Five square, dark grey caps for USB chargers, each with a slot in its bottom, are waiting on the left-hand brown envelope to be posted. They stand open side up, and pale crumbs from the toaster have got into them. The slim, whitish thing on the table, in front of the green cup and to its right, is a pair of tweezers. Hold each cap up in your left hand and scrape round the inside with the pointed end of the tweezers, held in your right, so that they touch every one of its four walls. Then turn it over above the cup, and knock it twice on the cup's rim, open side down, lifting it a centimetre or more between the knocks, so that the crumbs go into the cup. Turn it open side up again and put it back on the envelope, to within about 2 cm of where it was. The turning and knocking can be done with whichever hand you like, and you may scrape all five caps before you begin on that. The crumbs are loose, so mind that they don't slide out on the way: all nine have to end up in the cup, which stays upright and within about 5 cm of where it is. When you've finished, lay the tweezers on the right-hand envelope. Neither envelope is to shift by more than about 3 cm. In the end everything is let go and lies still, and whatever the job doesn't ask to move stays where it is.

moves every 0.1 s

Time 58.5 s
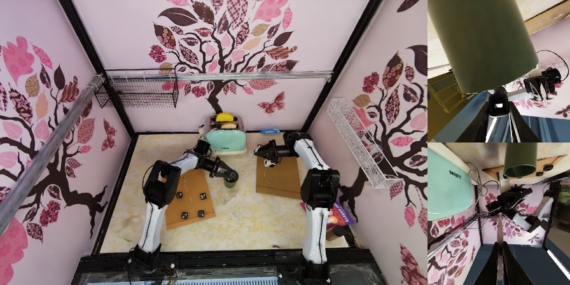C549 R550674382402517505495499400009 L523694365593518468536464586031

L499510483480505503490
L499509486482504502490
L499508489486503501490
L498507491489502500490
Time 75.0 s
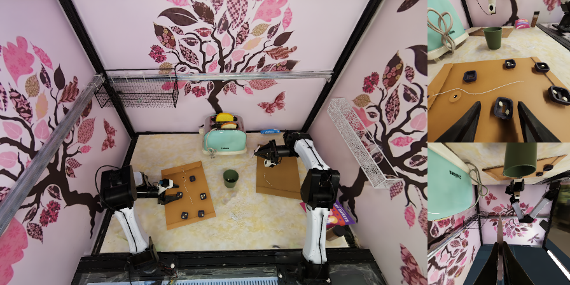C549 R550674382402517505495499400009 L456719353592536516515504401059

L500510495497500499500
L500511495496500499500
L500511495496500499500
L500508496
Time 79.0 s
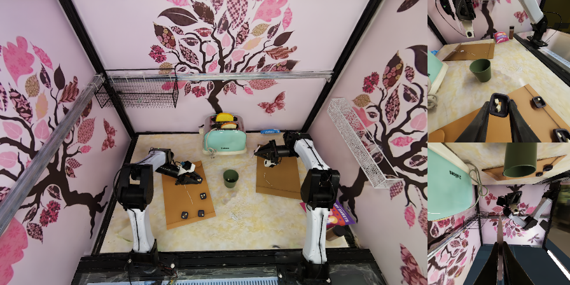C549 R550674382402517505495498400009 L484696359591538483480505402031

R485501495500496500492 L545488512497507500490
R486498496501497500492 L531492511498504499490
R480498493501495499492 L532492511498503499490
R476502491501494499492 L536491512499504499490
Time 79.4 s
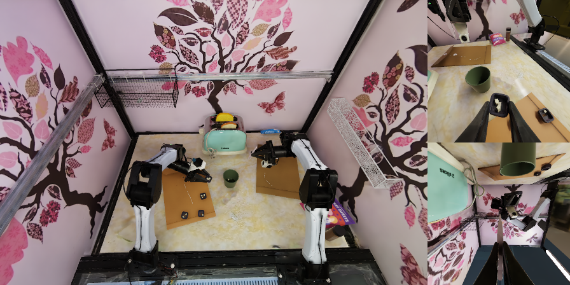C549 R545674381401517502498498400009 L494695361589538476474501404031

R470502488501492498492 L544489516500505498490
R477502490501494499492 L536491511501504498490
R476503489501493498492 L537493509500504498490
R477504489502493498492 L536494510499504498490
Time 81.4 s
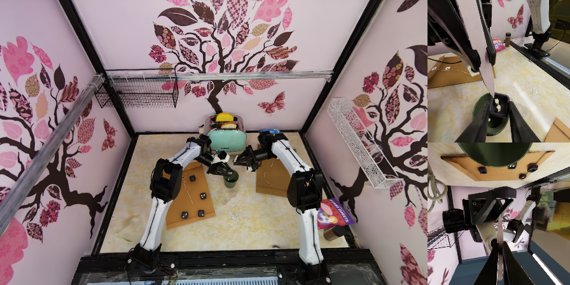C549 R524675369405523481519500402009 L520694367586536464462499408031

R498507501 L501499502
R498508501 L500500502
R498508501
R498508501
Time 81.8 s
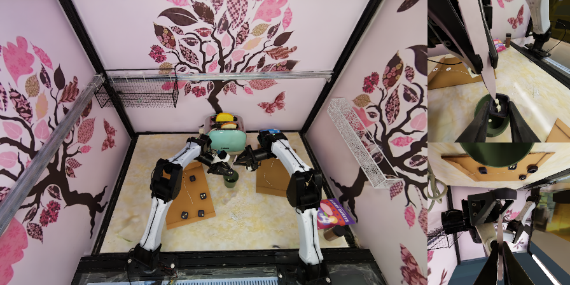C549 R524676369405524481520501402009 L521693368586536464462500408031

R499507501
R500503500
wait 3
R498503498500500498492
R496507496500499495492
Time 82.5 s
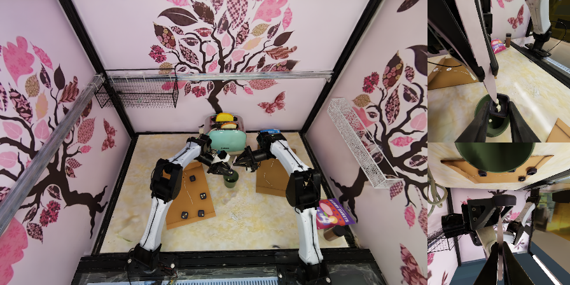C549 R523678369405525480520499402009 L521693368586536465462501408031

R494512496501498492492
R493513495502498490492
R495511497503498492492
R498508499503499494492
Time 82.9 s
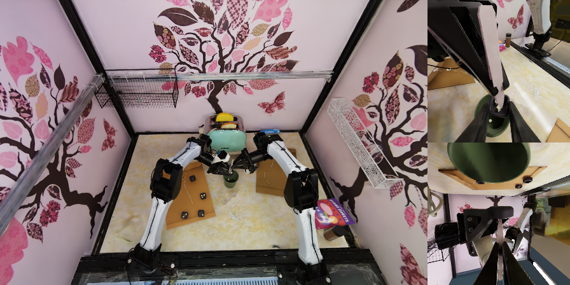C549 R521682367408533478523499403009 L521693368586536465462501408031

R500503503506499497492
R500500506509499500492
R497499509514498502492
R495498511519497504492
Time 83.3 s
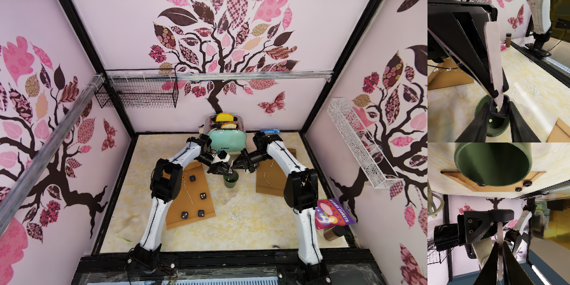C549 R521683368409535478524503403009 L521694368586536465462501408031

R492497508515497503492
R490497503509498502492
R492497498501499501492 L501500497
R493496494495500499492 L502499496
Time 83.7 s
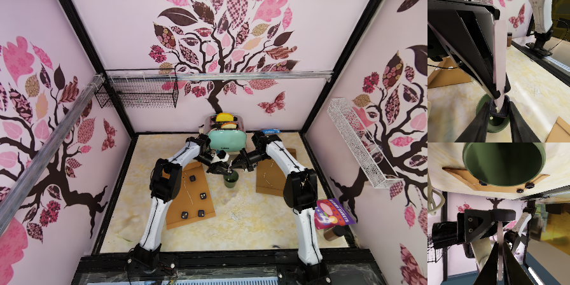C549 R520683368409535478525507404009 L520694369587536466463501407031

R496496491489502498492 L503499497
R500496490484503496492 L503499497
R505497490483504495492 L502499499
R509498491482505494492 L502499501
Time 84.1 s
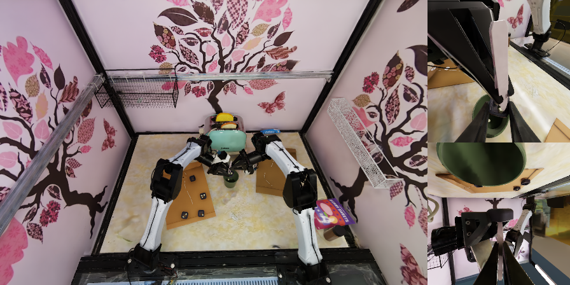C549 R520683366409535477524496403009 L521694367586536464462499408031

R512498496487505495492 L499499503
R516499500491505497492 L497499504
R515498503498503499492 L498499505
R514498507504503501492 L499499503
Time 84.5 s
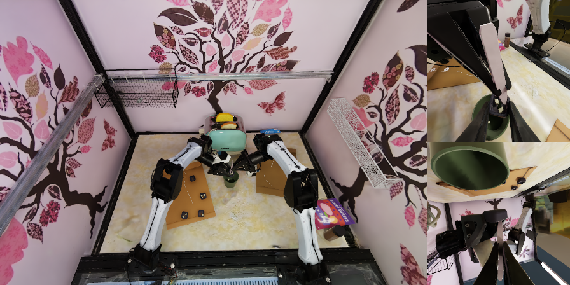C549 R522683366410536476520488403009 L521694367586536464461500408031

R509498510511500502492 L499499502
R504497512516498504492
R498496511520497505492
R493496512522496505492
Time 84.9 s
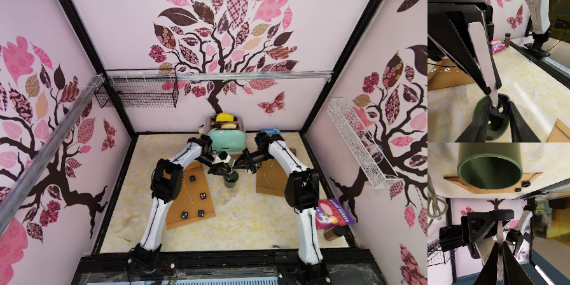C549 R523683368409536479522499402009 L521694367586536464461500408031

R491497509518496505492
R491496507516496504492
R490496506514497504492 L501499498
R493495506511498503492 L501500498
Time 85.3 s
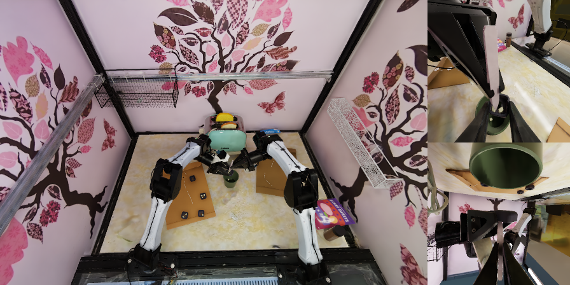C549 R521683369409536480525509404009 L520694368587536465462501407031

R497495502504500502492 L501499498
R499494499498501501492 L502500497
R501493497493502501492 L502500497
R501493497494502501492 L502499497
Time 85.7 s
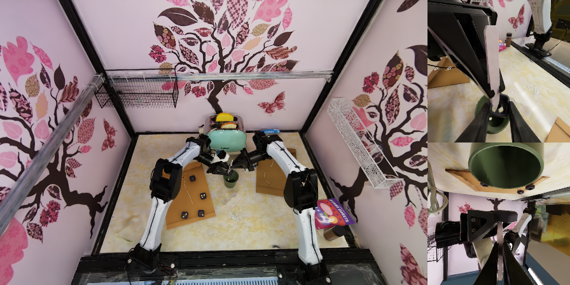C549 R521683369409536479525507403009 L520694368586536465462500407031

R501493498496502501492 L502499499
R500493499498501502492
R500493500
R500493500
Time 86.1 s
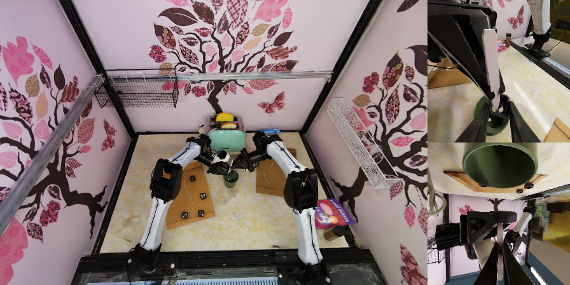C549 R521683368409536479524504403009 L520693368586536464462499407031

R500493500
R500493500
R500493500
R500494500
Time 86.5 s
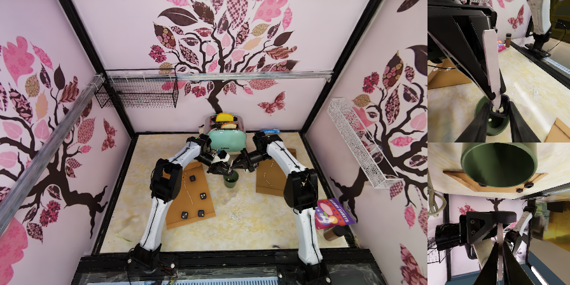C549 R521683368409535479524504403009 L520693368586536465462500407031

R500494500
R500495500
R500495500
R500496500
R500496500
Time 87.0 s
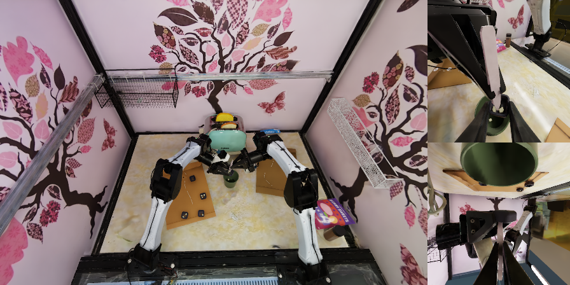C549 R521683369408534479524503403009 L520693368586536465462500407031

R500496500
R500497500
R500497500
R500497500
R500497500
R500497500
hold
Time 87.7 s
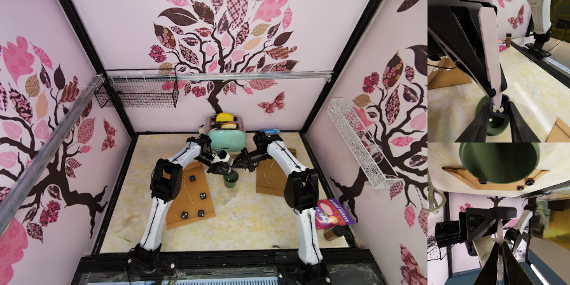C549 R521681368408533479523504403009 L521693368586536465462500408031

hold
R500503500
R501504500
R500504500
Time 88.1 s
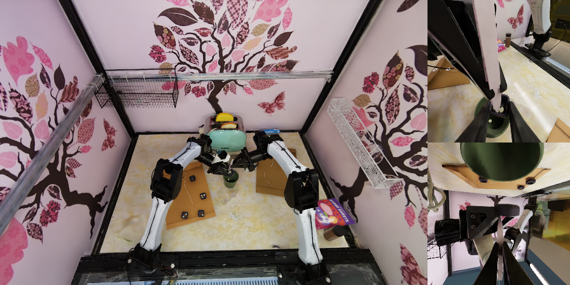C549 R521681369408532479524505403009 L521694368586536464462500408031

R501504500
R501503500
R497504502506499499492
R493504505512497500492
R492504501507497500492
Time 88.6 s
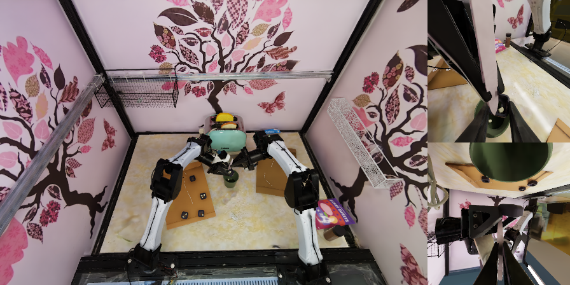C549 R520681369408533480524510403009 L521694368586536464462500408031

R491503496500498499492
R493502492491500498492
R496502489485501496492
R501502488481503495492
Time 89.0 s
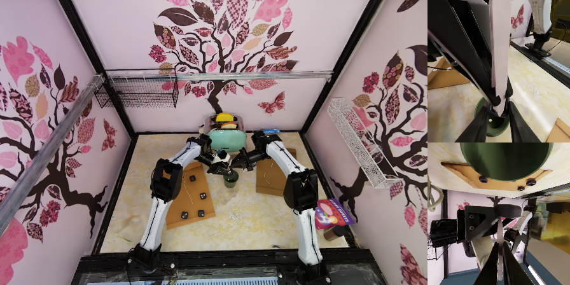C549 R519681368408533479525506403009 L521694368586536464462500408031

R506503488478504494492
R512504491479505493492
R515505492480505493492
R516505495485505494492 L498500502
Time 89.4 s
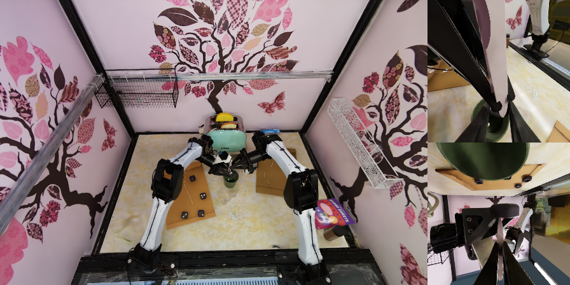C549 R520681367408533477523497403009 L522693366586535463460499408031

R518505499489505495492 L496501504
R517506503496503497492 L495502504
R517506506501502498492 L495503504
R513506509507501500492 L495503503500498503490
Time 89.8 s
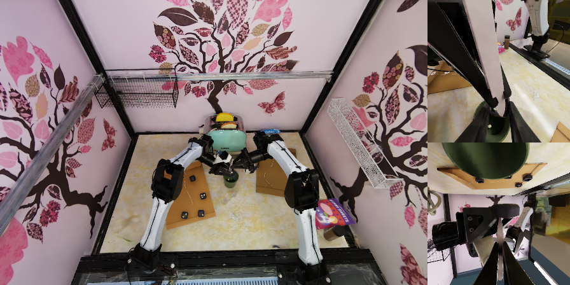C549 R521680368408532479522498402009 L522693367586535464461501408031

R509506511512500500492 L495503502499498503490
R498505509515497502492 L500502498
R490504506516495502492 L506499494
R486504501511495502492 L507497494
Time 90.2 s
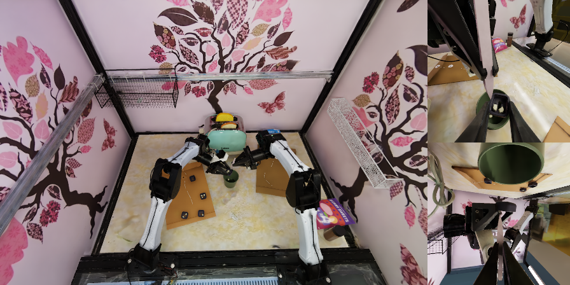C549 R523681371407533482523511403009 L519694369587536466464499407031

R484503498507496502492 L506497494
R486503494499497500492 L505496496
R489502491493499499492 L503495497
R496497492487501501492 L503494498
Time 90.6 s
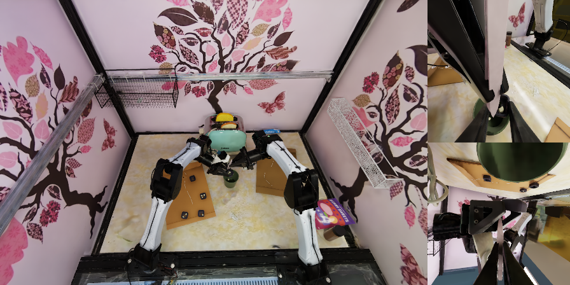C549 R519681369408533480526513404009 L521695368586537465462498407031

R504492493482503503492 L501495500
R509486498483505508492 L499495501
R510481502486505512492 L499495501
R521484512490508511492 L499495501
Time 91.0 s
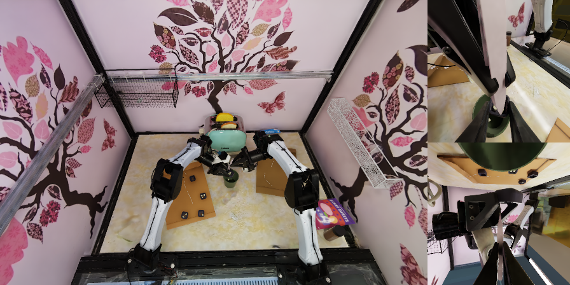C549 R520678369406526480522504403009 L521695367586537464462499407031

R531487518493510509492 L499495501
R528492515494508506492 L499496500
R529495515496508504492 L500497500499497499490
R528496513496508503492 L500498500498494499490
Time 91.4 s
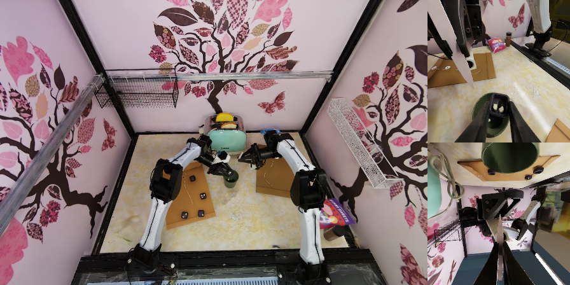C549 R531676374403521489512502401009 L521694367586537465463498407031

R532497515497509503492 L501499502496489500490
R532497515497508503492 L503498506497486500490
R525497511497507503492 L504497510499488499490
R521498509497506503492 L505497513500488499490
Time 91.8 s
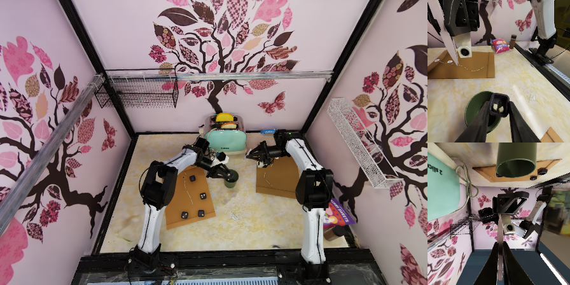C549 R541675379402521497503502400009 L520694365590535473474492404031

R517501507497505503492 L505499515501489500490
R516500506497504503492 L504503511500490501490
R515498505497504502492 L504502512501491501490
R515498505497504502492 L504502511502492502490
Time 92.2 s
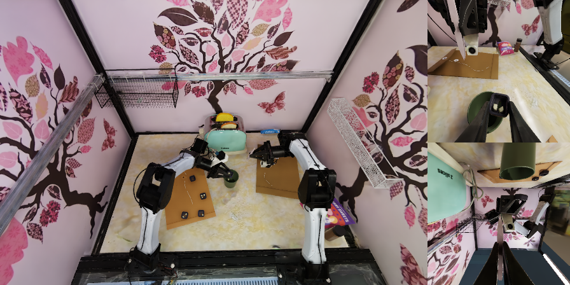C549 R545675380402521501499502400009 L520693366592533479482489402031

R513499505498504502492 L504503510502493502490
R510499504498503502492 L504503509502494502490
R509499504498503502492 L504504508502495502490
R508498503498502502492 L504504508503495503490
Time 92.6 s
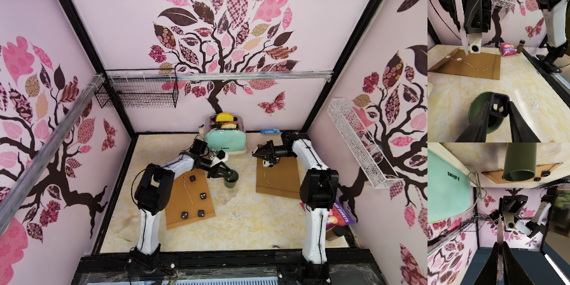C549 R548675382402521504497502400009 L520693366593533483486487402031

R506499502498502502492 L504504508501489503490
R504498501497501502492 L503504508498482504490
R502499501497501502492 L504503509497477504490
R502499501497501503492 L506499515498474503490
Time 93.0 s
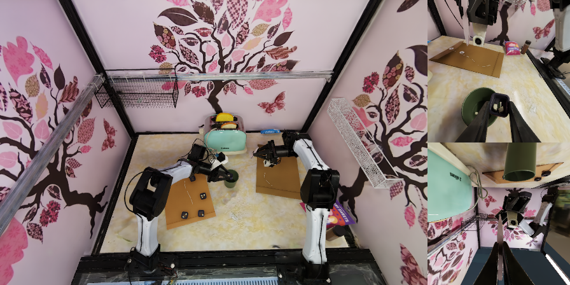C549 R549675382402521504496502400009 L520695364593536492500479402031

R502500501498501502492 L507497520498472502490
R502500501498501502492 L506497522498471502490
L505497523499473502490
L503496522500475502490
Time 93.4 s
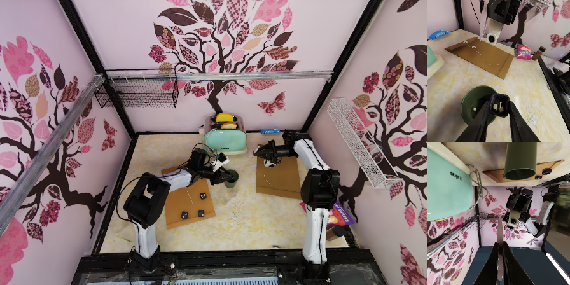C549 R549675382402519505495501400009 L521695364592539508519473406031

L502496521502481501490
R500502500 L501497519503487500490
R500502500 L500497517504491500490
L500499514505493500490
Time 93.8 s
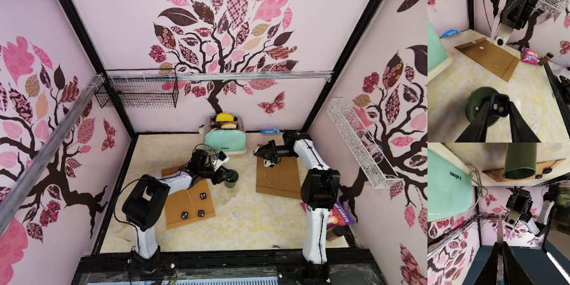C549 R549675382402519505495500400009 L521695366590540517530471409031

L500499512505495501490
L501499512505495501490
L501499510505497500490
L501499507503498500490
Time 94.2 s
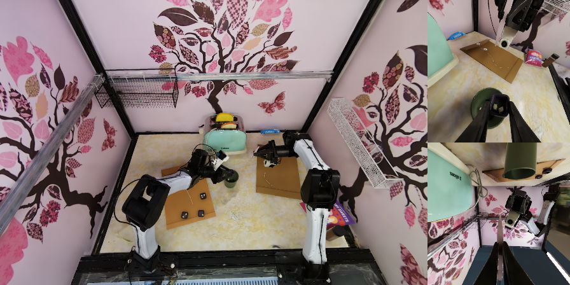C549 R549675382402519505495500400009 L521694368589540522534474410031

L502500504
L501502502
L501502501
L501502500
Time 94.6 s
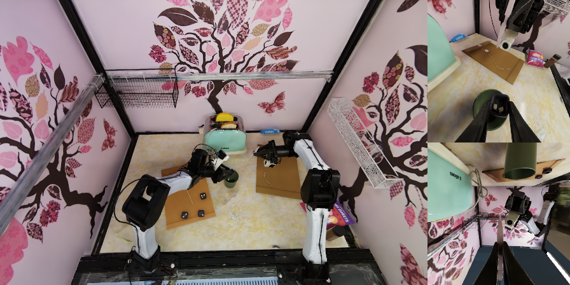C549 R549675382402519505495500400009 L521694369589539523535475409031

L501502500
L501502500
L501502500
L501502500
L501502500
L500502500
hold
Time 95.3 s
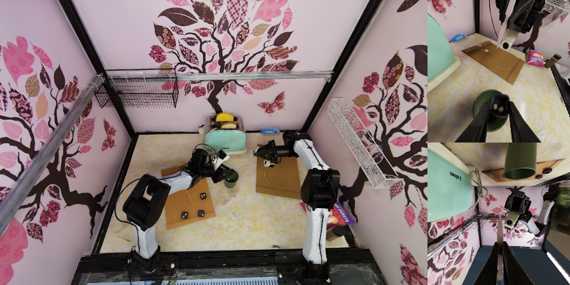C549 R549675382402519505495500400009 L521694369589539523535475409031

hold
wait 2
L500501499479491495490
L500501499457482489490
L500501499440474484490
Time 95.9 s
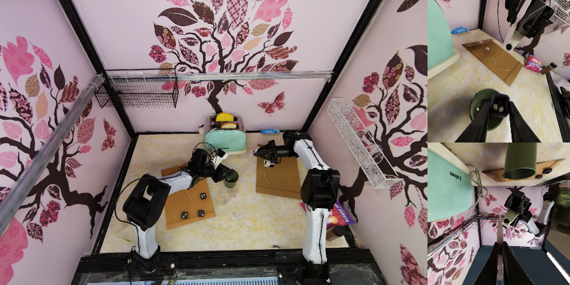C549 R549675382402519505495500400009 L521694369589540523541455420031

L500501499431470482490
L500501499426468481490
L500501499424467480490
L500501499423467480490
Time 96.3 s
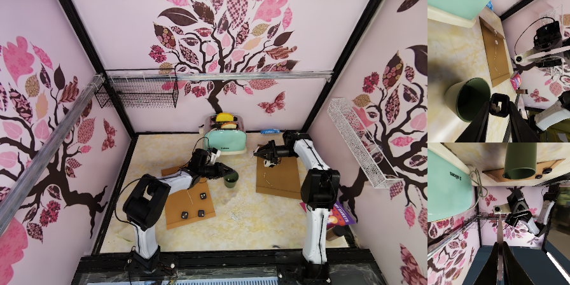C549 R549675382402519505495500400009 L521694370589539523544412482031

L500501499423467480490
L500501499423466480490
L500501499422466480490
L500501500440481483490
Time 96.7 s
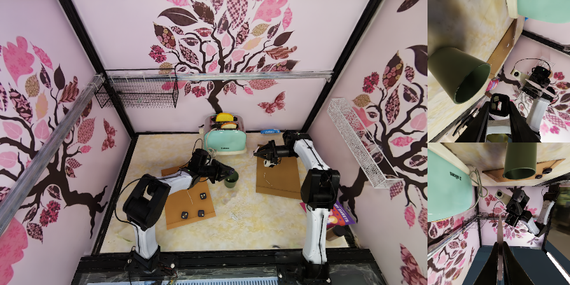C549 R549675382402519505495500400009 L521694370589539523521420556031

L499502500458495486490
L499503501473507488490
L497502501480512488490
L496500499482515489490
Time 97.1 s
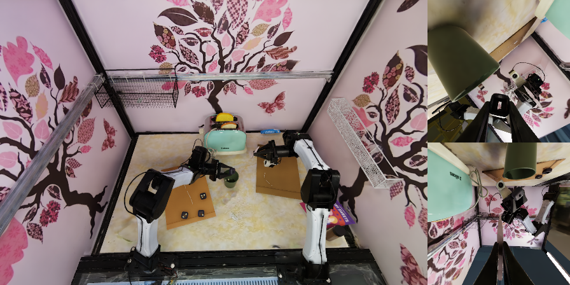C549 R549675382402519505495500400009 L522696371594533509515437577031

L497500496482517489490
L498500493481516491490
L497501492479516492490
L495502491477513494490
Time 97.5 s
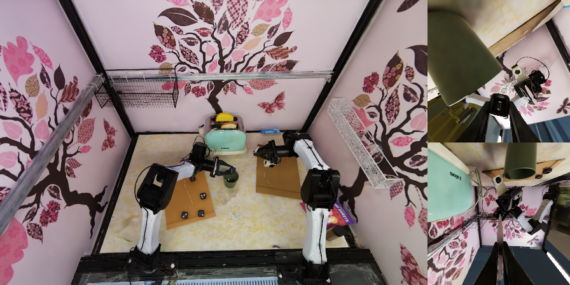C549 R549675382402519505495500400009 L523696372596525491521448583031

L494502492476511496490
L494503487480510498490
L495502483485509499490
L495503478487509499490
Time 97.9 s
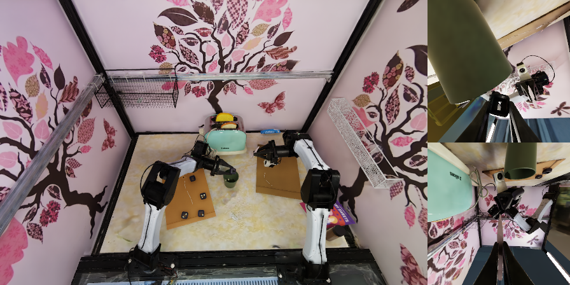C549 R549675382402519505495500400009 L523696371596520479528459587031

L496504477487509500490
L496504479487508500490
L496504482488507500490
L496504481486506501490
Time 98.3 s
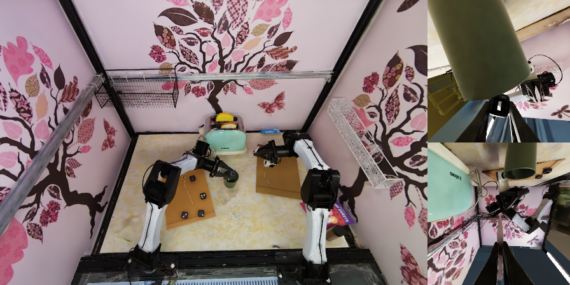C549 R549675382402519505495500400009 L523696368594519472533465588031

L497504481484505502490
L498503480482505503490
L498503480481505503490
L498502483484504502490
